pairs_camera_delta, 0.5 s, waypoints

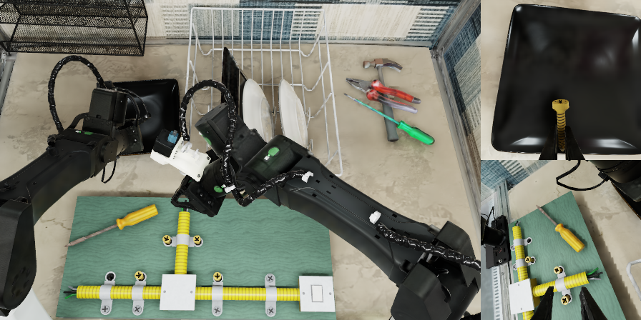R -105 62 734, -70 32 64, 30 -67 68, 27. L -259 -56 920, -6 -16 99, 98 -18 4, 7. Camera 881, 2 -42 -91

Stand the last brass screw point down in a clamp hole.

R: position x=-50 y=-33 z=-27 rotation rx=-3.5 ry=-23.1 rz=-13.0 grip=+1 | L: position x=+32 y=+75 z=-130 rotation rx=+36.9 ry=+1.9 rz=+22.7 grip=-7
